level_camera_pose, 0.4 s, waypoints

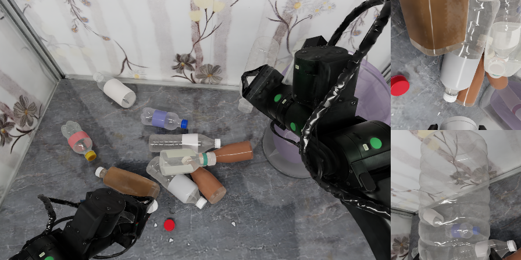R 115 388 322, -29 50 82, 76 64 -12, 48. L -118 609 132, 44 74 51, 25 -65 72, 30. Camera 751, -1 87 49, 100 1 0
R529597330471550582576564488048 L470652283544574551525435572030

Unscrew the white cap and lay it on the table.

R560594328477560577597503526006 L465678272523594525548466581000
